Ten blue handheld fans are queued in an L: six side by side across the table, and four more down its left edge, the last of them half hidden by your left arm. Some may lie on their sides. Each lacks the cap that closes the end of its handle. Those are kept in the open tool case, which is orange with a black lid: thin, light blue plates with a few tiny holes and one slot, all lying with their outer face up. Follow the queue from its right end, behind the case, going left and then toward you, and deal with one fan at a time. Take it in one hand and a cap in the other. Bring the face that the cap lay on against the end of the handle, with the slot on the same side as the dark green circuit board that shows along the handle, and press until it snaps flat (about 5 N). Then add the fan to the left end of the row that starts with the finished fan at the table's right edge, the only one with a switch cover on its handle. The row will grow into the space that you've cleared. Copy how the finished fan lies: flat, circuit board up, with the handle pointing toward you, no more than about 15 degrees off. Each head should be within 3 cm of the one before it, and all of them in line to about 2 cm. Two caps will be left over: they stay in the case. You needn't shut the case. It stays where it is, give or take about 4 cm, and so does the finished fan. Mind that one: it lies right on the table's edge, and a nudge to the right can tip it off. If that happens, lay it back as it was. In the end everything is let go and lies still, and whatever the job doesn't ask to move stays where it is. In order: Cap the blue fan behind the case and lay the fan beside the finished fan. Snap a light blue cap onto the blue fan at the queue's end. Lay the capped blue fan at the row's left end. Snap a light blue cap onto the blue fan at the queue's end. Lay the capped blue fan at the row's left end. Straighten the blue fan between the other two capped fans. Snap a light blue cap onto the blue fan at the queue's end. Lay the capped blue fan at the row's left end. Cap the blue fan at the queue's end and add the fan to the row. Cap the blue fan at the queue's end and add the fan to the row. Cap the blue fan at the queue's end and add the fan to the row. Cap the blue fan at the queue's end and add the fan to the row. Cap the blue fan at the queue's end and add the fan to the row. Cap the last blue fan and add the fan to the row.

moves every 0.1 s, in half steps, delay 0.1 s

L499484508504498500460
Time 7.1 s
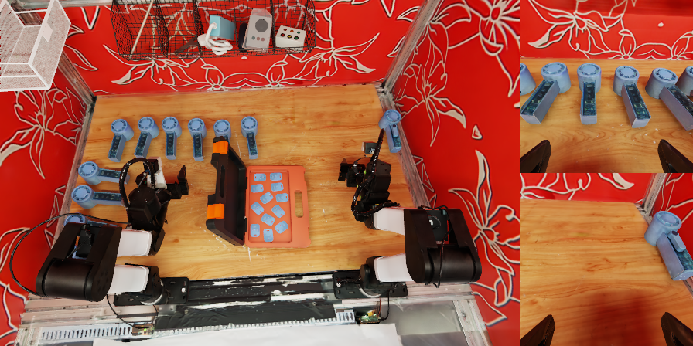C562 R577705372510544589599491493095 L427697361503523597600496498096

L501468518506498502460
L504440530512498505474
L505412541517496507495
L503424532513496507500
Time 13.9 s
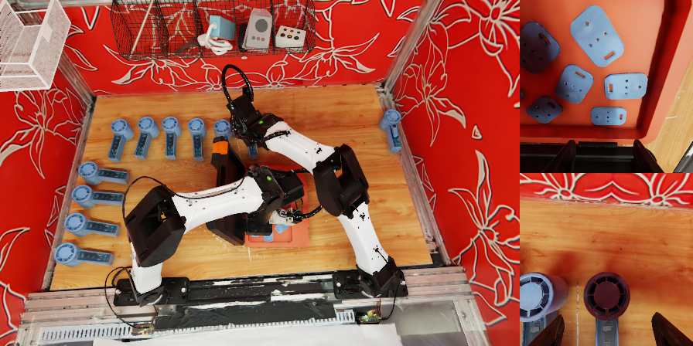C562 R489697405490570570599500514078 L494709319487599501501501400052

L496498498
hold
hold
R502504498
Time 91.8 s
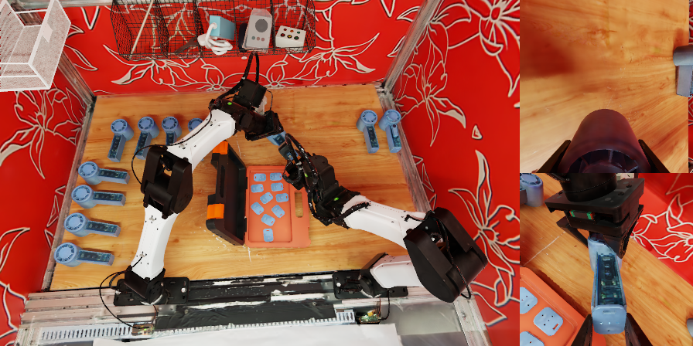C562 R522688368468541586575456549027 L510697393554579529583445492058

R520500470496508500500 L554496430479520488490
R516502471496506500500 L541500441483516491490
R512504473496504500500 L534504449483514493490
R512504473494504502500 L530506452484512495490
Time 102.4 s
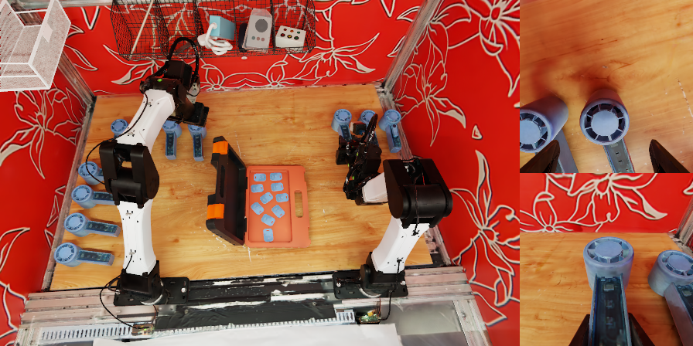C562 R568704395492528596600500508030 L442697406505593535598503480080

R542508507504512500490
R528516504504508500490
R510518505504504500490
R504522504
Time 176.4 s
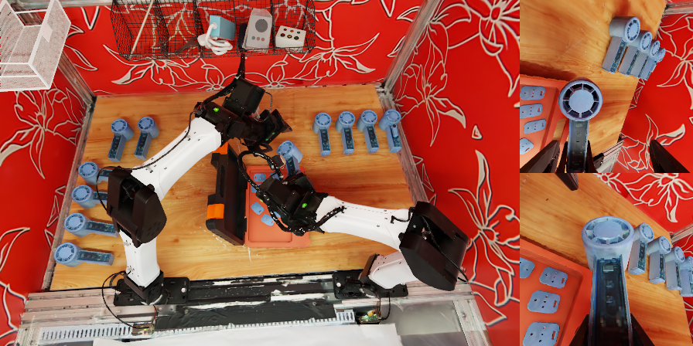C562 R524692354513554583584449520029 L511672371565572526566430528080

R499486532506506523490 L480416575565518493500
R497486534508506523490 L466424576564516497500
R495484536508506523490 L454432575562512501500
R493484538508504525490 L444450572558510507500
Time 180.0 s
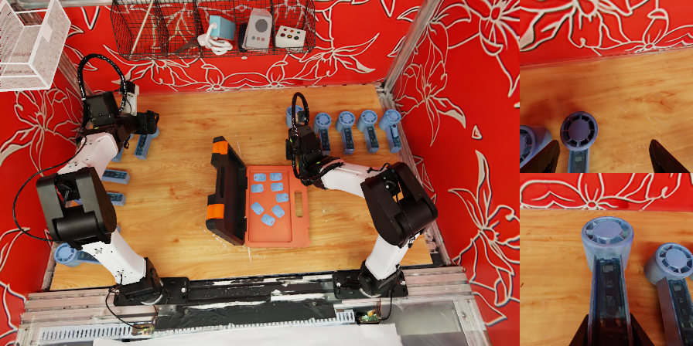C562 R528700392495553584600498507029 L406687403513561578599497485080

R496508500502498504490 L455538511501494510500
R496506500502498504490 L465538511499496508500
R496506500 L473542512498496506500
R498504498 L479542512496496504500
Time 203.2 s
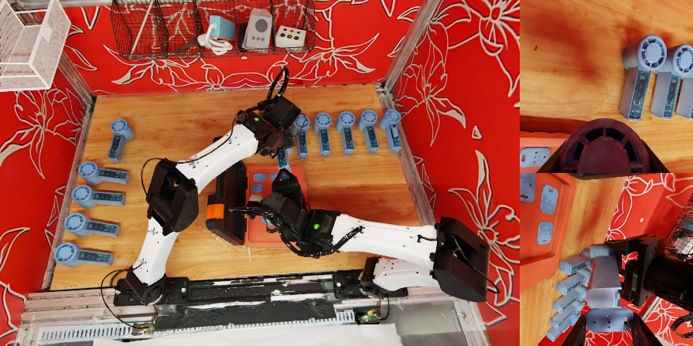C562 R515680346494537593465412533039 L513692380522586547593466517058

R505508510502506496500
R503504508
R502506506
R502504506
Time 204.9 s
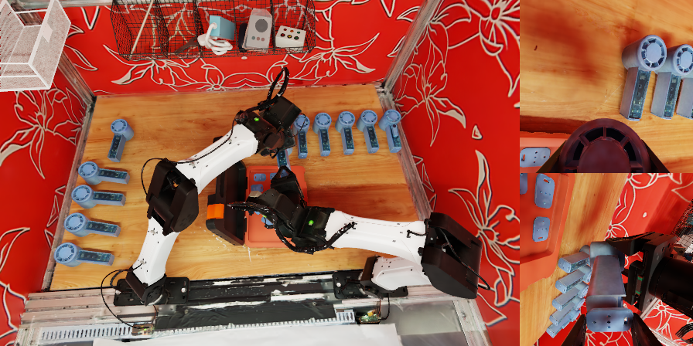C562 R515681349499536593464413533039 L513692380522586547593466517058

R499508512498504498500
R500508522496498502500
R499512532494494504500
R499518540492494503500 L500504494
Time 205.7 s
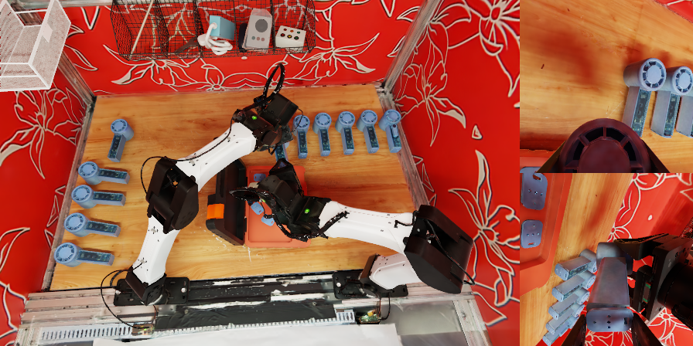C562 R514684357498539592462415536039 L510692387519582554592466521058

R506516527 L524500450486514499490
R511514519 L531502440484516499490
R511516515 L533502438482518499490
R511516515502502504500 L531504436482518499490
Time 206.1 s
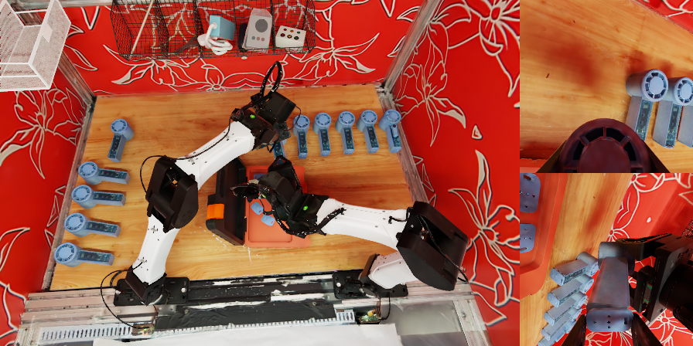C562 R513684359497538592462414535039 L508692389517581556591465522058

R511516515506500504500 L533504436482518499490
R512512505506500504500 L533504436482518499490
R512506495504502504500 L533504436480518498490
R513502485 L533504434480518496490
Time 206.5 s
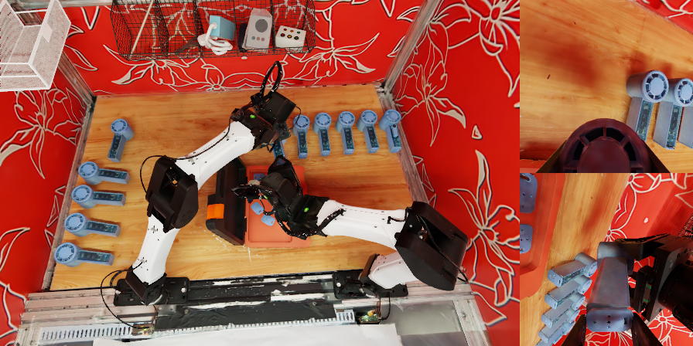C562 R513684360496536593462413532039 L508692389517581556591466522058

R514500477500504504500 L535504435480518496490
R516500479500504504500 L535502439482518497490
R514496479500504506500 L530500446484516497490
R512494481500502506500 L524496456488512497490
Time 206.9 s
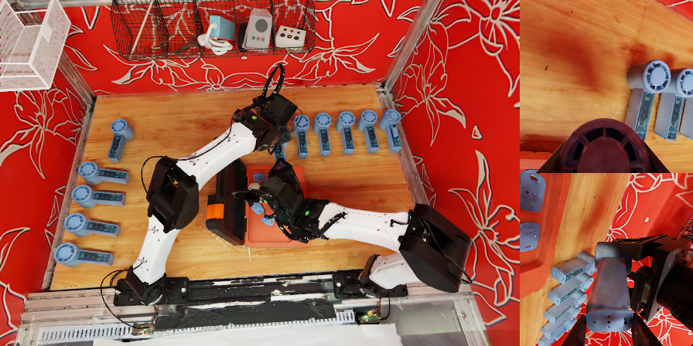C562 R514684357497536593461414533039 L510693386518583553592467521058

R510492481 L519494463490510497490
R507492487 L516492471494508498490
R507492487 L512490477496506498490
R505490486 L509486483
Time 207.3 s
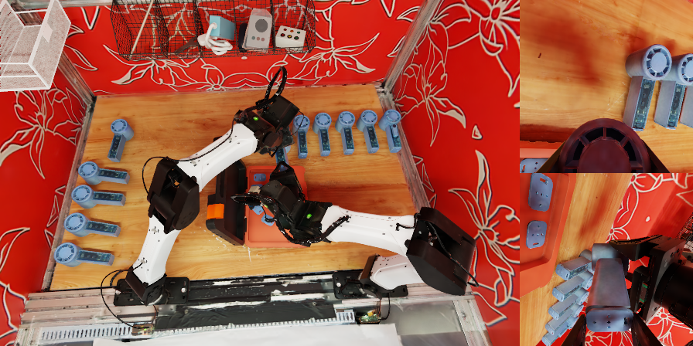C562 R514684354497537593462414533039 L511694383521585548592467519058

R505490486 L507486487
R505488486 L505486490
R503490490 L502486494
R503492492 L502488498
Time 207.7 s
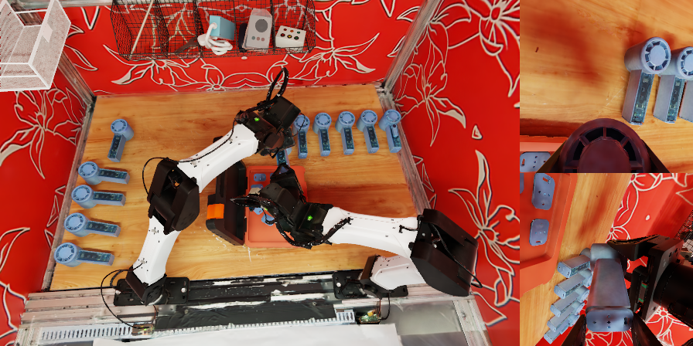C562 R515683353498537593462414533039 L512694381522586547593467518058

R502496496 L500492500
R502498498 L500494502
R502498498 L500494502
L500496502
L500496502
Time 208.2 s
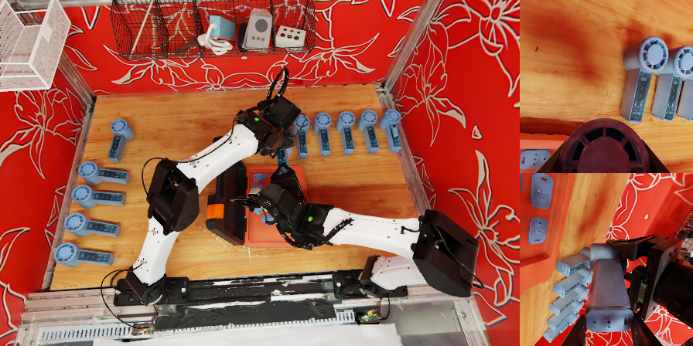C562 R515682352498536593462413533039 L512693381522586547593467518058

hold
hold
L498498504
L498498504
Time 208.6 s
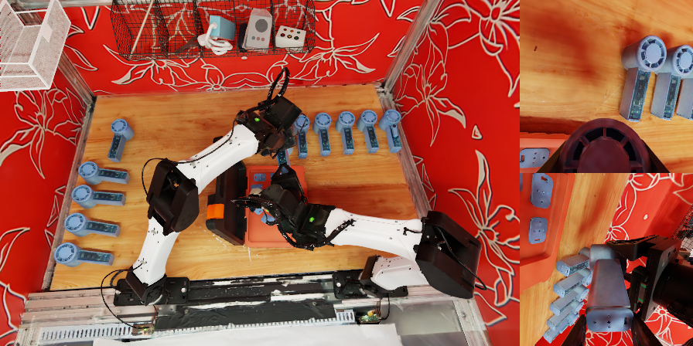C562 R515682352497536593463413533039 L513693380522585547593467517058

L498498504
L498498504
R500500500500500502517 L498498504
R500500500500500502517 L498500504
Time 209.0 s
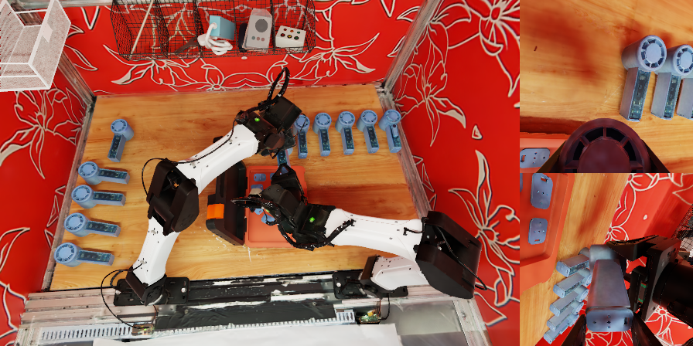C562 R515682352497536593463413532041 L513693380522586547593467517058

R500502500500500500511 L498500504
R504510498 L496500504
R504510498 L496500504
R504510498 L496500504
R506506480496502494500 L497504516
R507500462496502494500 L496508526
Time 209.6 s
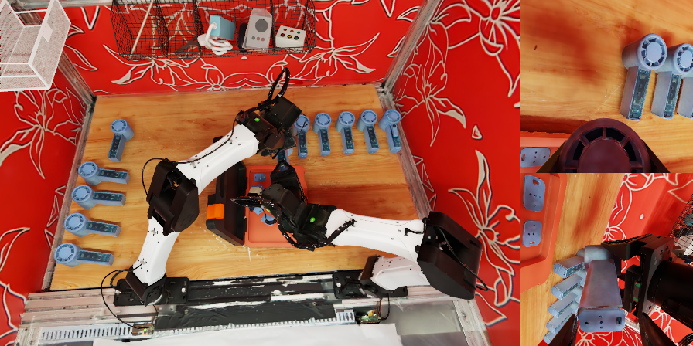C562 R515681352496535594466411532054 L513693380522586547593467517058

R510496453496502494500 L494506556510504505490
R510486451498502494500 L487502593523506510490
R511478461 L482508607529504514490
R507482464 L470514626539502519490
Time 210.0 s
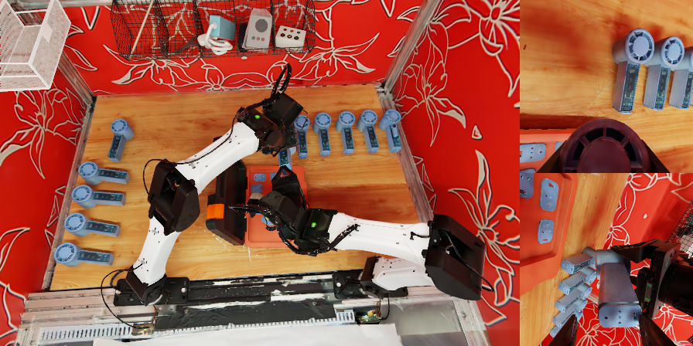C562 R516682347497537593465413534054 L515689381527585545593465511058

R504478472 L462516629544502526490
R500472478 L459512633552502528490
R495466482506500502500 L457502639558502529490
R495466486506500502500 L453500643562498529490
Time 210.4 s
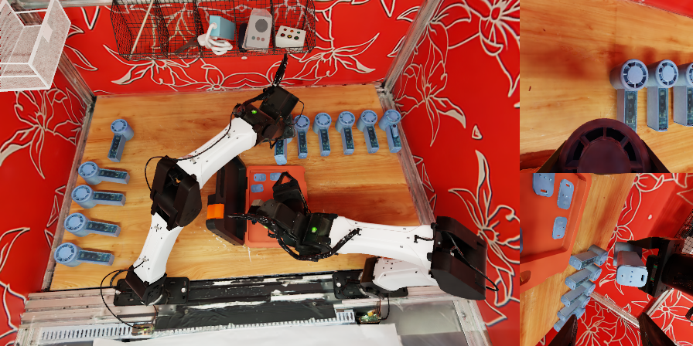C562 R517683343498539592463414536054 L513687391525579556596470499058

R495466488506500502500 L449508638560494529490
R495468492506500502500 L453520617546490526490
R493470491506500502500 L458540595534488521490
R492470493508500503500 L462556577525486516490
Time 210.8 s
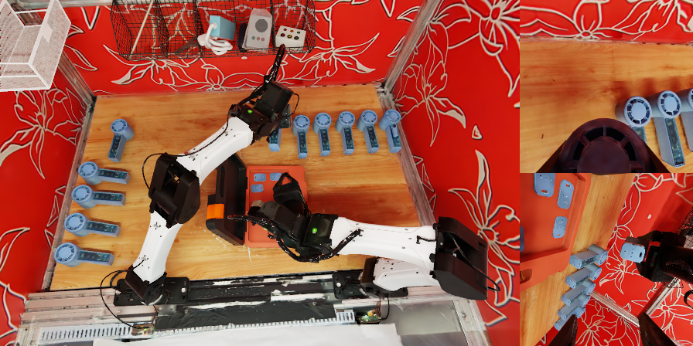C562 R517682343498539592463414536054 L511684403522567571597479489058

R492470493508500503500 L463568567519486516490
R494474496506500502500 L461568563515484513490
R498482498 L461564561515484511490
R502494498 L459558559513482511490
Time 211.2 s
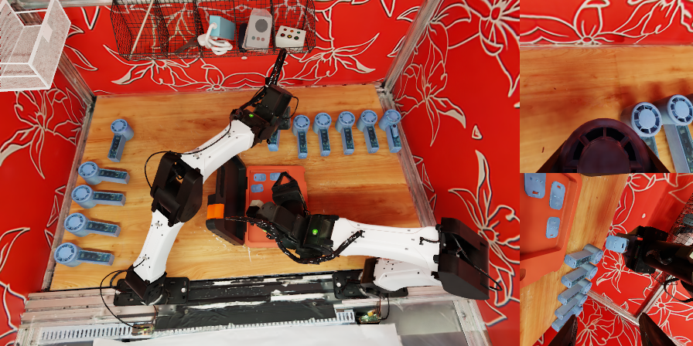C562 R516679342497536593465413533054 L511688405521565573598483487058

R502500498 L459552557513482509490
L462550553511482509490
L460552549509484509490
L460558547509484511490
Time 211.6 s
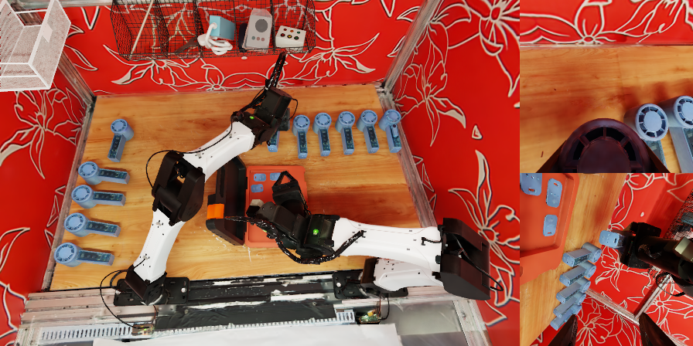C562 R516678342498536593464413533054 L510691406520564574598484487058

L460556547509484511490
L460552547509484511490
L460546547509484509490
L460544547509484509490
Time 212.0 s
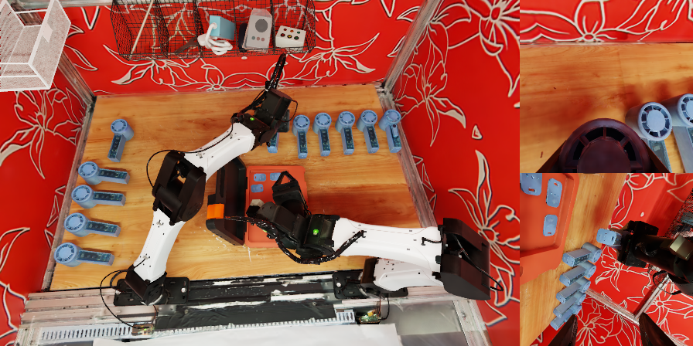C562 R516678342498536593464413533054 L510692406520565574598484487058

L460542547509484509490
L460542547509484509490
L465538541507484509490
L476524528508488507490
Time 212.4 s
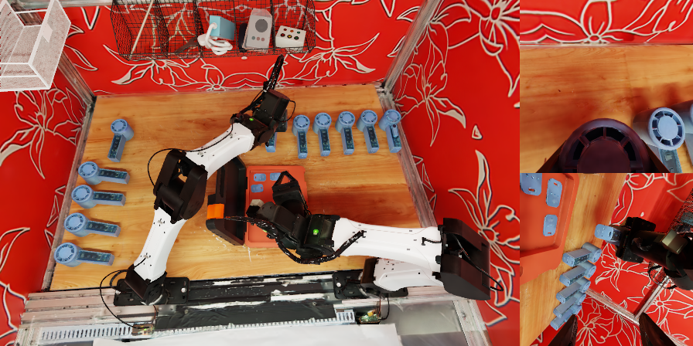C562 R516678342498536593464413533054 L507696410516564575599487490058

L493502513506494502490
L506484506506498498490
L508484503
L506486500
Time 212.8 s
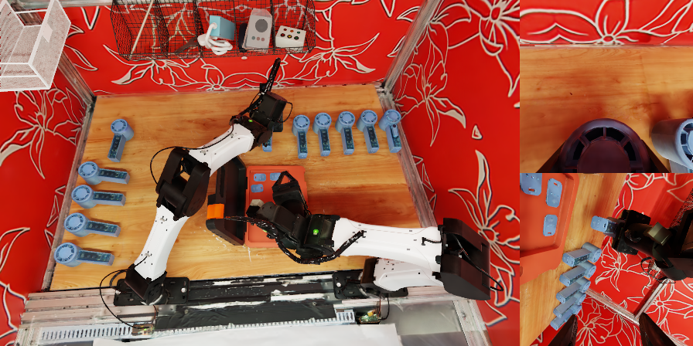C562 R516678342498536593464413533054 L504699412511563577599490494058

L506488498
L504490498
L504490500
L504490500
L504492500
L502496498
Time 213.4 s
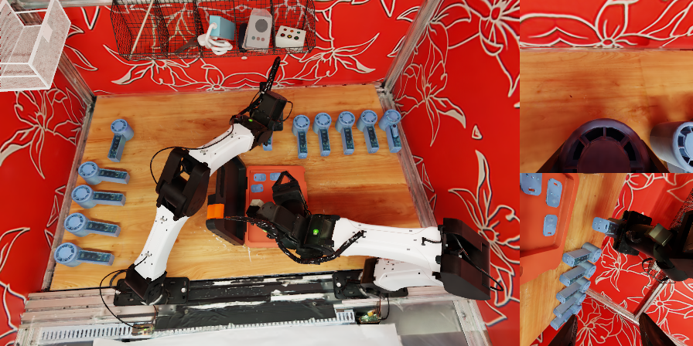C562 R516678342498536593464413533054 L505698413511562578599489495058

L500502496
L500502496
L500502496
hold
hold
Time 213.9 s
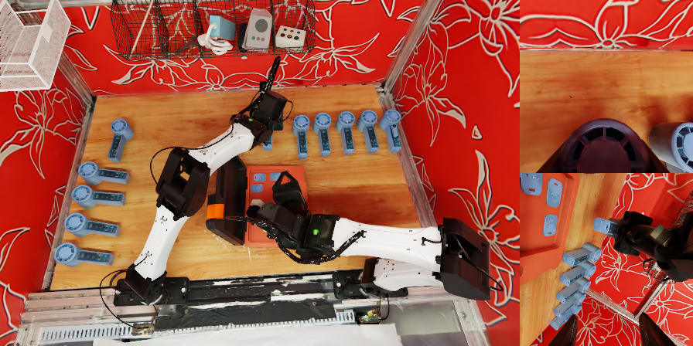C562 R516678342498536593464413533054 L505698413511562578599489495058

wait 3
L514508497500504500490
L528518496498506500490
L540524499498508500490
L548532502498508498490
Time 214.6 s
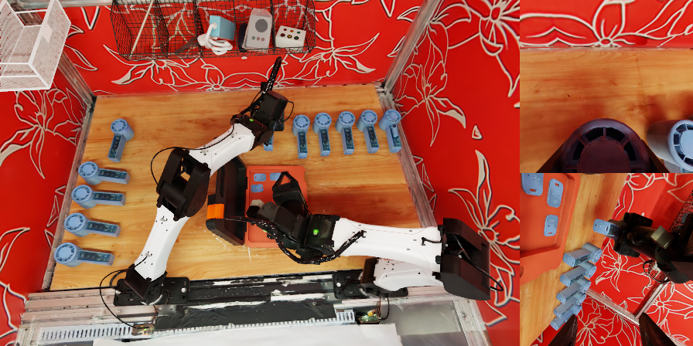C562 R516678342497536593464413533054 L506697412512562578599489493058

L536554503498506500490
L520570502
L508564505
L504556506
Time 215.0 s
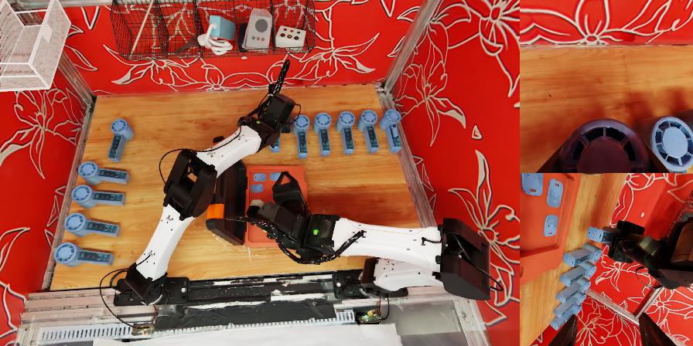C562 R516678342497536593464413533054 L512701412515562577599488490058

L504550504
L502552504
L500552502
L500558500
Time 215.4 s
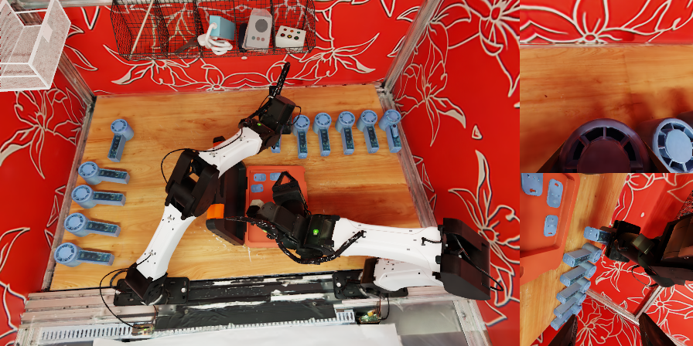C562 R516678342497536593464413533054 L513702413516561578599487490058

L500558498
L498558498
L498558498
L500556498
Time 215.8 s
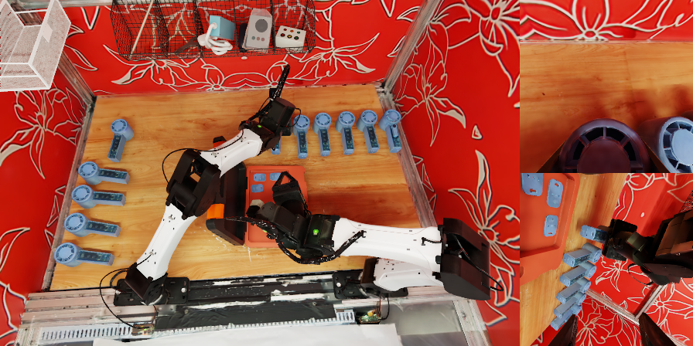C562 R516678342497536593464413533054 L513705413516561578599487490058

L500550498
L500546498
L498542498
L498542498
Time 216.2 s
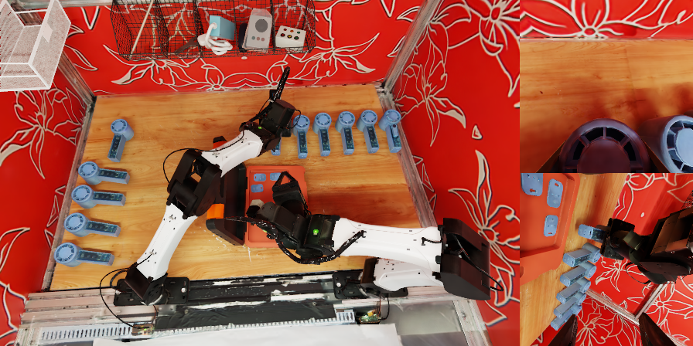C562 R516678342497536593464413533054 L513706413516561578599487490058

L498542498
L498542498
L496540498
L498528496
L500508500
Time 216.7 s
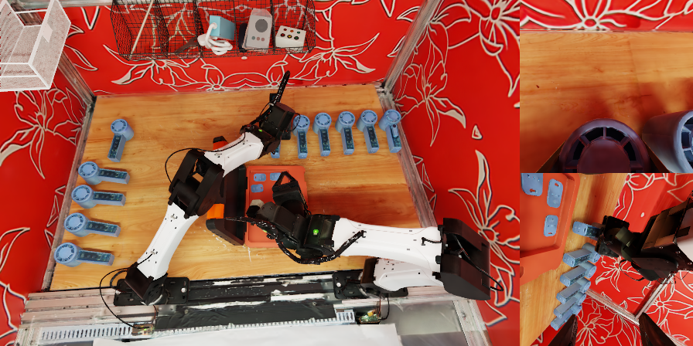C562 R516678342497536593464413533054 L513711413515562577599489490058

L500494502
L500496502
L500496500
L500496500
hold
L500496500
hold
L500496500
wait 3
L500496500500498500516
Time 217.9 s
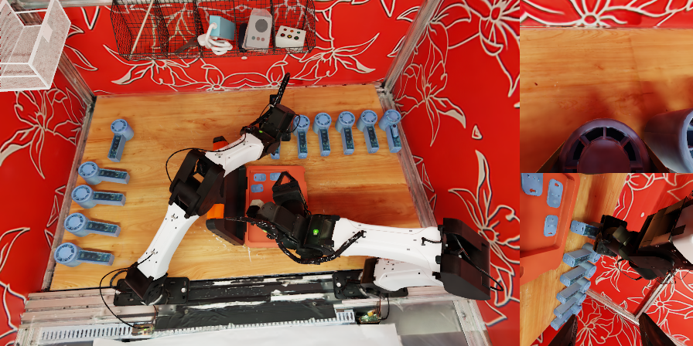C562 R516678342497536593464413533054 L513712413515562577599489490058

L500496500500498500516
L500496500500498500515
L498498500
L498496502
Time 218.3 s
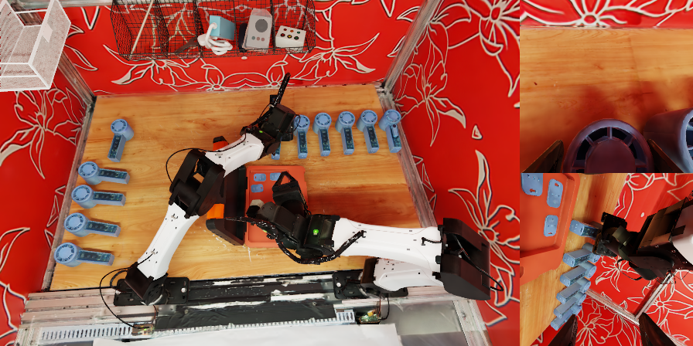C562 R516678342497536593464413533054 L513712413515562577599488490073

hold
L498496502
L494492498498500502500
L490488495496500504500
R496506500494496498500 L489468493496500506500
R494512500488494497500 L486444495496502504500
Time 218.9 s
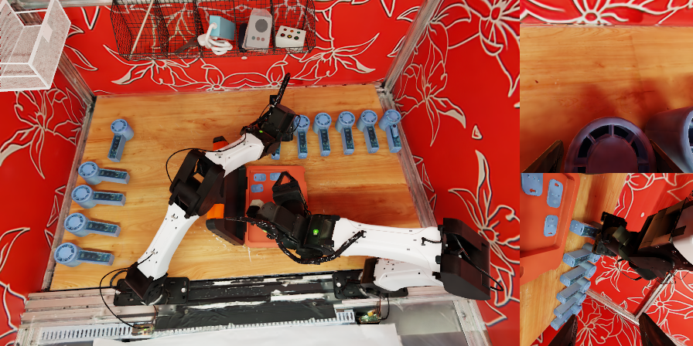C562 R516678342497536593464413533054 L512712412514564576599489490073

R492516499482492495500 L476416498498502504500
R492518501477492492500 L462394499498504506500
R492512501480492494500 L464394499500504504500
R492512503478494494500 L444402504498506506500
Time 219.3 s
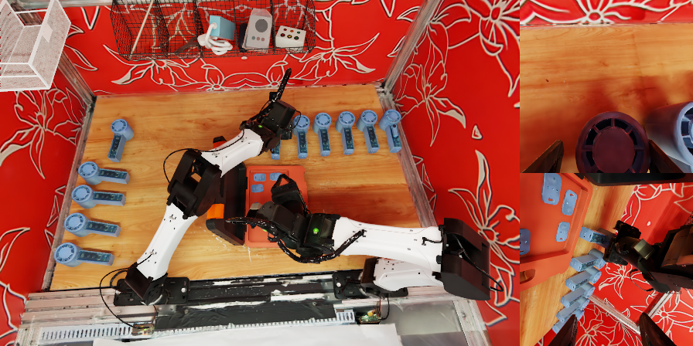C562 R515680341494543590461416538054 L510707411512567573599492491073

R492518499477494492500 L426422502495506508500
R492518499477494492500 L416442499491506511500
R492518499477494492500 L408454495489508511474
R496522500475494492500 L407466489487508513474
